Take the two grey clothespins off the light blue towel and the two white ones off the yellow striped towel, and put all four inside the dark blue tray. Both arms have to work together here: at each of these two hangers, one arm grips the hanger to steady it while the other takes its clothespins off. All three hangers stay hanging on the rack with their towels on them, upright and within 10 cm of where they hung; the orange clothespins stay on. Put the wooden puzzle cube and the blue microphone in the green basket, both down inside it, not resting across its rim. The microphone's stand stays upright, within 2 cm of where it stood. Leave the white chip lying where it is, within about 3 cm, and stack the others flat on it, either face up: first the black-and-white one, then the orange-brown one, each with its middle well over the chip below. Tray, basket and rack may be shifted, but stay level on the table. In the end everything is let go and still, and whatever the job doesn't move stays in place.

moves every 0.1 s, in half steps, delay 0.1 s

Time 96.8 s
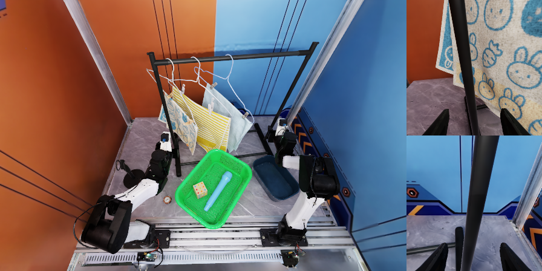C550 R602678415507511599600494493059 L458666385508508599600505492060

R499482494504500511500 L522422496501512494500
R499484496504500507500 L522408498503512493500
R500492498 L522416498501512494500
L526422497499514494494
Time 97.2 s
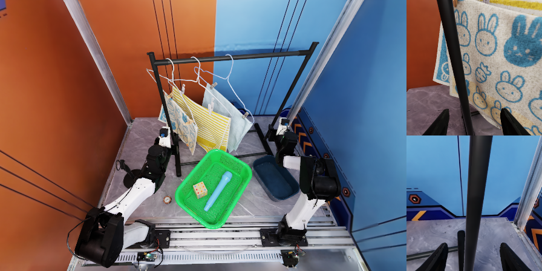C550 R602675415507509599600499493059 L460654384514505599599504486060

R500506500 L526424495498516492494
R500506500 L527426495498516492500
R502506500 L527420495499518494495
R500506500 L529416494499518494495
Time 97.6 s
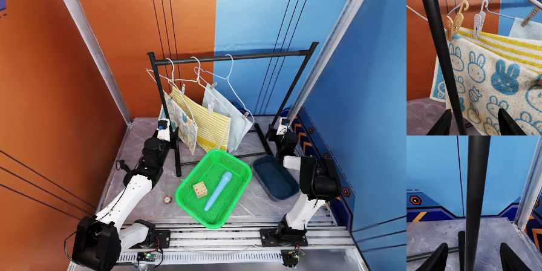C550 R602675415507509599600500493059 L463641384520502598598504480053

R500504500 L527420495497518495500
R500504500 L530420496497520496500
L532422498495522497500
L533428502494522499500
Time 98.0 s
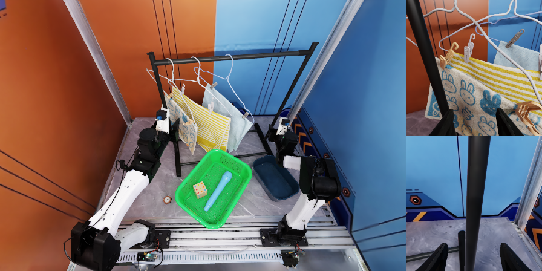C550 R602675415507509599600500493059 L467626383529498596596504471050

R500504500 L535434511492522502492
L539442521491524504492
L539450523489524506495
L542452528489526506495
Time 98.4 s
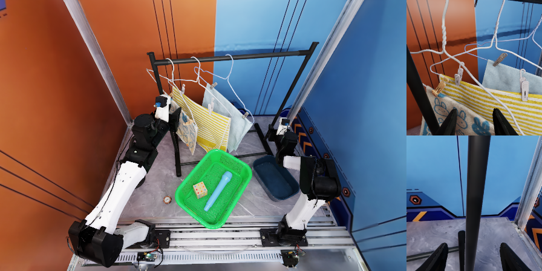C550 R602675415507509599600500493059 L471611384539497592592507462042

L545454532489526506495
L540466529489522504500
L538478529488520502500
L534486528488518500500
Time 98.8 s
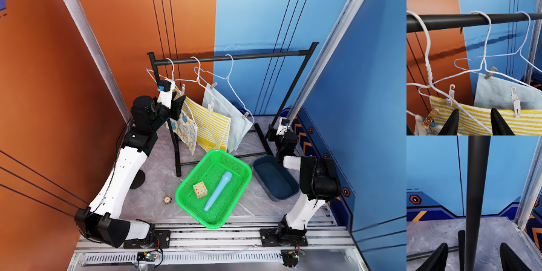C550 R602675415507509599600500493059 L477601389549498587587511451038

L533484530488514500500
L528486527490512500500
L520494520489508498500
L518498517491508498500
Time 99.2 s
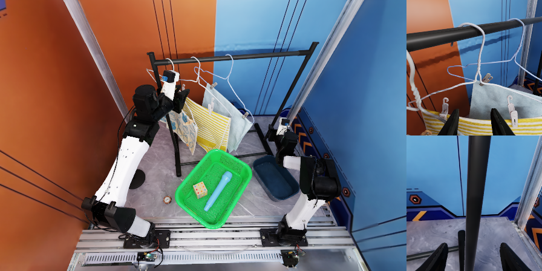C550 R602675415507509599600499493059 L481596393555500584583512446038

L518500517491506496500
L518498519493504495500
L516498519493504495500
L518496517493504495500
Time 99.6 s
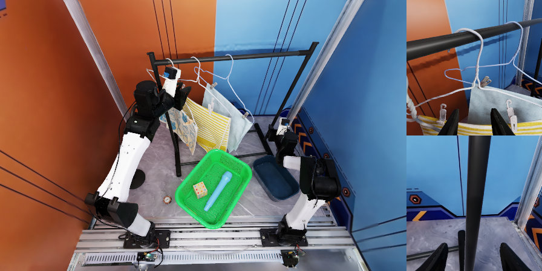C550 R602675415507509599600499493059 L482595394557500582582512444038

L518494517493504495500
L515498513493504495500
L513504512491504496500
L512508508491502496500
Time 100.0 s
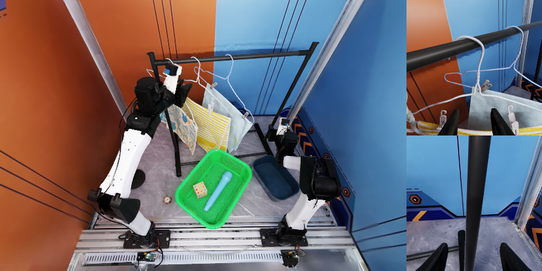C550 R602675415507509599600499493059 L483593396557500582581512443038

L512508508491502496500
L510508508493502495500
L508508509493502495500
L507508507493502495500
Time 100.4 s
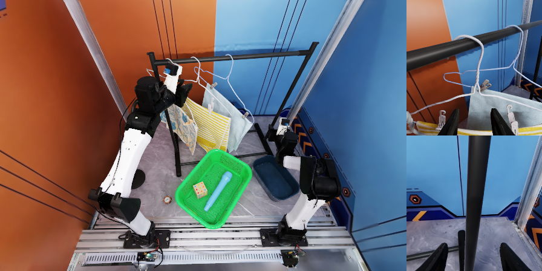C550 R602675415507509599600499493059 L484593396558501582581511442038

L505504505495500495500
hold
L502498498
L502496498
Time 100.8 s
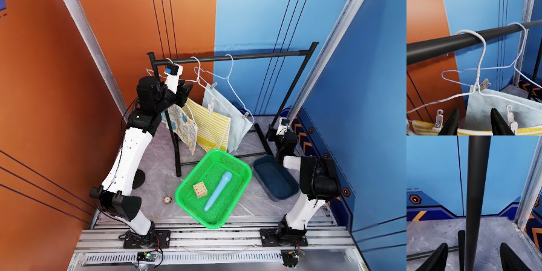C550 R602675415507509599600499493059 L484594397558502581581508442038

hold
hold
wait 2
R498484490498506500500 L511496516500500502500
R496468480498510500500 L525494532501500504500
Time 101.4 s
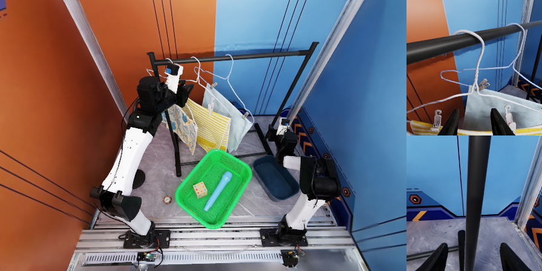C550 R602675415507510599600499493059 L485594397559502581581508442038

R490440471502512500500 L531494541
R481408467508512498500 L529508541497498505500
R482402469512512500500 L522516537495496507500
R482408471510512500500 L518512531497496507495
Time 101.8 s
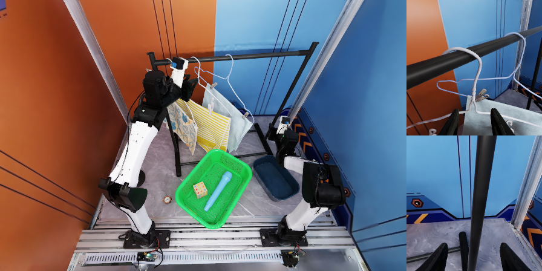C550 R599667411511509599599499490059 L490591402560500580580509441038

R483414475510512500500 L516506527499496506495
R486416478508512500500 L516506527
R484404479513512502500 L513510526497498505500
R482390479516510501500 L511516526495498505500
